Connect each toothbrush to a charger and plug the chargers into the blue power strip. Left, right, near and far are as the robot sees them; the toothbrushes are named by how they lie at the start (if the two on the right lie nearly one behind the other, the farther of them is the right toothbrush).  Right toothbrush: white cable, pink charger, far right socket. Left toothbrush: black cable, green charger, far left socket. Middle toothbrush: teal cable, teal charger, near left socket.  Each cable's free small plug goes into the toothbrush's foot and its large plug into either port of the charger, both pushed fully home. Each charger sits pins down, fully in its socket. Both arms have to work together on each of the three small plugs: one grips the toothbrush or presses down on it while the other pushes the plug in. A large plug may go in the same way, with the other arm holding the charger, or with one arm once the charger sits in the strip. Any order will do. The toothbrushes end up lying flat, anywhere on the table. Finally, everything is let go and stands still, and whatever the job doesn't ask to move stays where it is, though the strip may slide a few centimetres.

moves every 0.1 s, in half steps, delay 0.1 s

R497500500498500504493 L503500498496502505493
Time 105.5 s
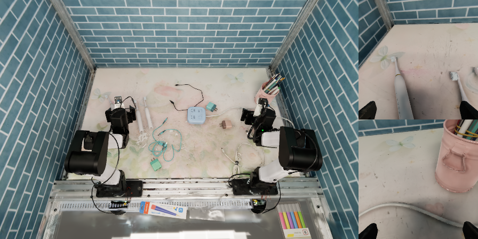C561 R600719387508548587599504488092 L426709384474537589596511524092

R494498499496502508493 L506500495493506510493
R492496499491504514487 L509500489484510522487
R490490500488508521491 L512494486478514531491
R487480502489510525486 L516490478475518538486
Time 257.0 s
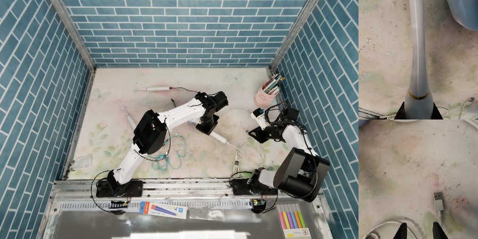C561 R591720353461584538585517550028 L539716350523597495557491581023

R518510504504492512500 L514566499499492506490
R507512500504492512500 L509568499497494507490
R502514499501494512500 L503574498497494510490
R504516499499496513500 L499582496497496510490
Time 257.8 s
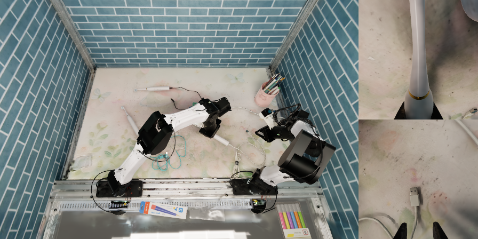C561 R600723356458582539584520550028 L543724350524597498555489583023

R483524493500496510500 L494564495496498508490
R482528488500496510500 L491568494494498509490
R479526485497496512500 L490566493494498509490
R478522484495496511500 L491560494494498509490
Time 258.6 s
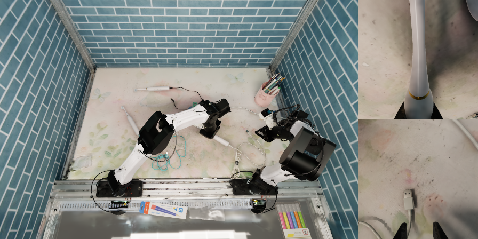C561 R601726357458581540584519550028 L543727351524597498554489583023

R479512485497496510500 L491544494496498508490
R485506489499498508500 L494528495497498507490
R491502494 L498510497
R495500496
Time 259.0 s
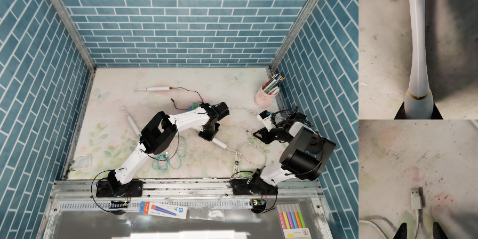C561 R599727355454580539583522551028 L542732350520598496554492584023

hold
hold
hold
hold
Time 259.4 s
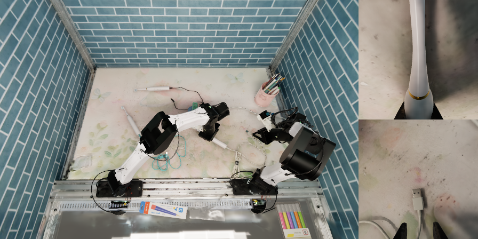C561 R598727355454580539583523552028 L542732350520598496554492584023

hold
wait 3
L502498499499500498514
L503500500499500498511
L503500500499500498510
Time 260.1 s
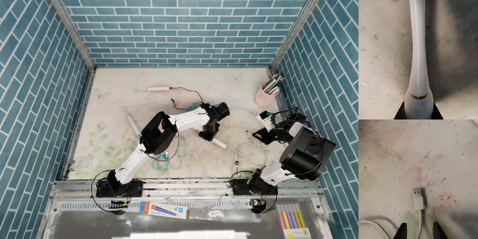C561 R598727355453580539583523551028 L542732350520598497554492584029

hold
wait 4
R500502503502498503500 L497486500
R496504505506496508500 L497472500
R493510510514492517500 L497454500
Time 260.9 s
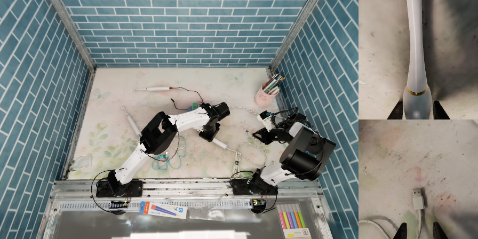C561 R598728355453579539582524551028 L542732350520598497554492584034

R487512517522490524500 L497440500
R484512522529488526500 L486440505502500503500
R481506526534486527500 L474444511503500508500
R483506527531486519500 L452446522508502514500
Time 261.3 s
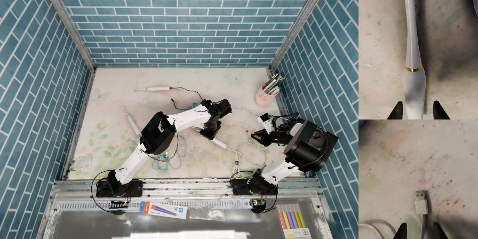C561 R596731355442571541578532555028 L542726350520598496554493584034

R483510527528488515500 L435446532510504520500
R485510523520492508500 L414446545514506522500
R490510520515494504500 L405442553514506522500
R493508517512496499500 L406440551515506521500
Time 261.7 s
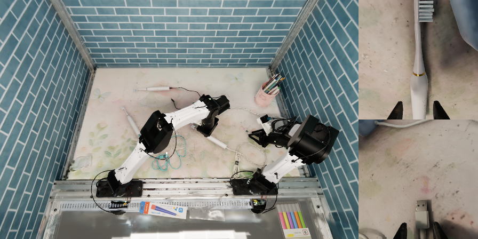C561 R594733357435562545573533560028 L535723353511599497555497583034

R495508514509496499500 L407430549516508518495
R495508506503496498500 L409424548516508516495
R497510502 L407422549518508514500
R497510502 L428434537515508511500
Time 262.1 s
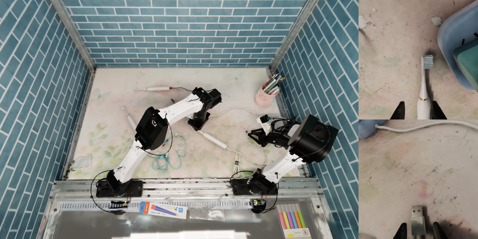C561 R593733359435560547573531562028 L523719360501600500556499583030

R496510501 L425442537514508512500
R497510500 L419448534512508516500
R497510500 L406446541511508519500
R497510500 L420450533512506516500
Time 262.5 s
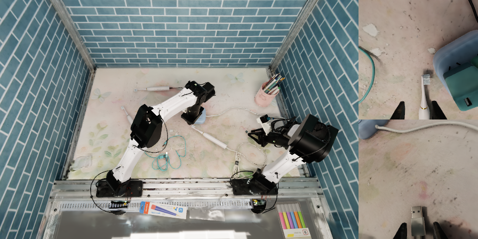C561 R593733359435559547572531562028 L514714366496600504558500582029

R499510498 L419448534512508516500
R500510497 L419446534512510516500
R502510496495500496500 L406444541513510518500
R502510496495500496500 L395444546514508519500
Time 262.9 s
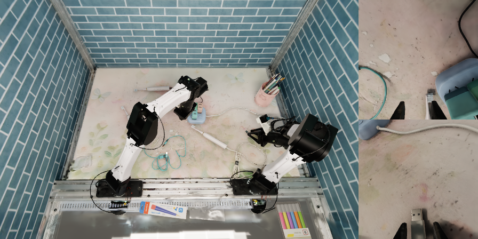C561 R593733360434558547572530563028 L504712371489599506559502581029

R502508496 L393446547515508521500
R502508496 L396450543514510522500
R502508496 L397456542512510523500
R502508496 L396460543513510525500
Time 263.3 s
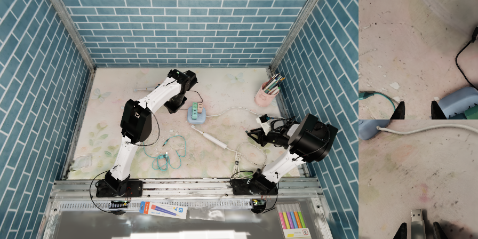C561 R593733360434558547572530563028 L491708379481598509560504580029

R502508496 L397462542513510525500
R502508496 L398462544515510524500
R502508496 L399462548516510523500
R502508496 L400462550515510521500
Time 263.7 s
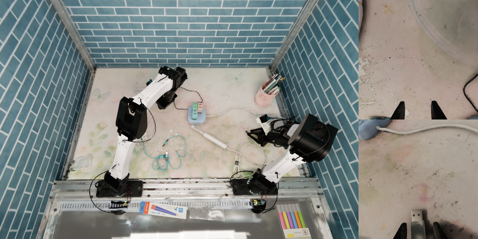C561 R593733360434558547572530563028 L477708385472595511561509579029

R502508496 L401464551516510523500
R502508496 L403464553516510523500
R502508496 L404466552516510523500
R502508496 L406466551518510524500
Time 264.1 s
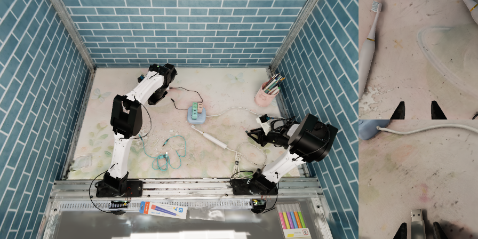C561 R593733360434558547572530563028 L464708392464592514561512578029

R502508496 L411470547516508526500
R502508496 L420468543515508524500
R502508496 L437466536514508519500
R502508496 L445472530514508519500
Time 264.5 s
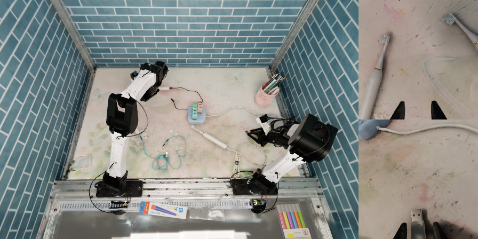C561 R593733360434558547572530563028 L453708398457588518562515577029

R502508496 L450476523511506519500
R502508496 L454474521511506519500
R502508496 L456470522512504516500
R502508496 L458474518512502516500
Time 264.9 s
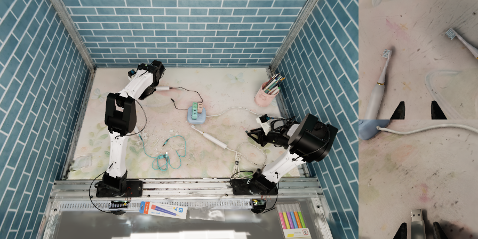C561 R593733360434558547572530563028 L448709401453586521563516576029

R502508496 L462474515511502515500
R502508496 L463474514509502516500
R502508496 L463474514509502516500
R502508496 L463476514509502516500
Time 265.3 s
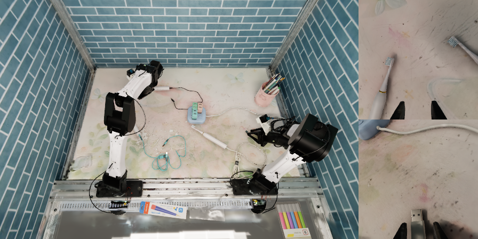C561 R593733360434558547572530563028 L445709403450584522563518575029

R502508496 L468476511508502514500
R502508496 L473478507507500513500
R502508496 L476478505507500510500
R502508496 L478480504507500510500
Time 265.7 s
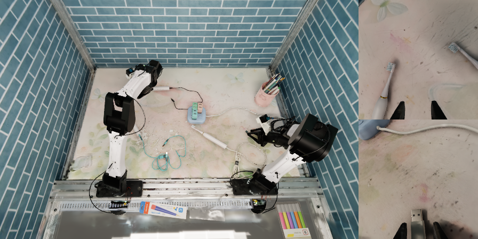C561 R593733360434558547572530563028 L444708404448582523563519575029

R502508496 L478480504506500508500
R502508496 L480478502506500508500
R502508496 L484476504507500507500
R502508496 L490476503506500505500
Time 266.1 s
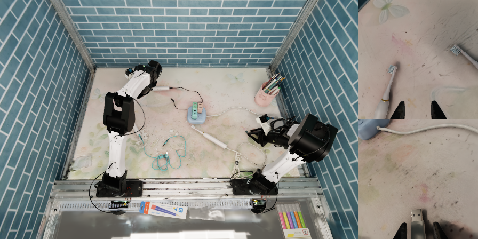C561 R593733360434558547572530563028 L442709404446581524563520575029

R502508496 L494478502
R502508496 L498482501
R502508496 L501490502
R502508496
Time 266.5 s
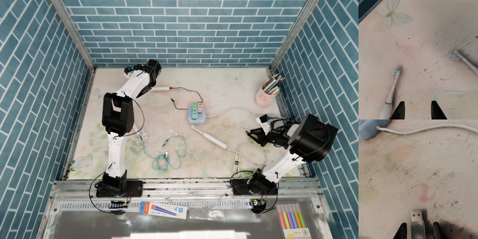C561 R593733360434558547572530563028 L441706404444579526563519575029

R502508496 L502504499
R502508496 L502504499
R502508496 L502504499
R502508496 L502504499
R502508496 L502504499
R502508496 L502504499
R502508496 L502504499
R502508496 L502504499
R502508496
R502508496495500496471
R502508496495500496471 L501504502
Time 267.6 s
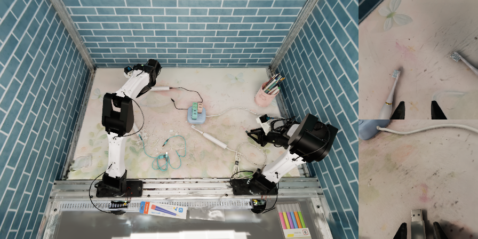C561 R593734360434559547572530563022 L441705404444579526563519576029

R501504494496502498486
R499504496496502498486
R499504496496502498486
R499504496
R499504496
R499504496
R499504496
R499504496
R499504496
R501504494
R501504494
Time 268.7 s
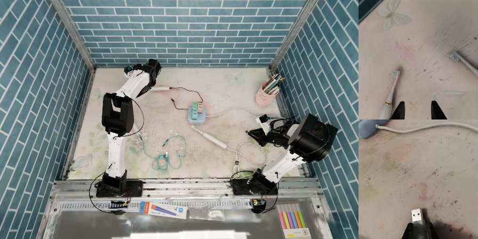C561 R593734360434559547572530563015 L441705404445579526563519576029

R499504496 L500504500
R501504494 L499504498
R501504494
R499504496
R499504496
R501484494
R501466494
R498458497503498493490
